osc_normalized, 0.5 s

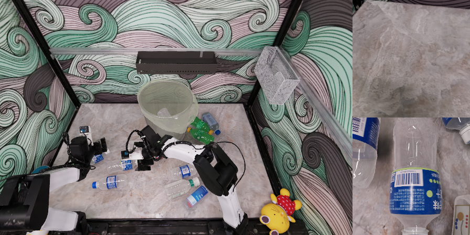R 286 117 93, 6 66 -75, 94 22 27, 91. L 384 335 112, 88 15 -46, 16 -99 -1, 94. Camera -128 -64 881, 65 -1 -76, -1 -100 1

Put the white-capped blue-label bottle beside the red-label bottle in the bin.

[0.004, 0.284, -0.310, 0.000, 0.010, 0.005, -0.94, 0.000, 0.000, 0.000, 0.000, 0.000, 0.000, -1.00]
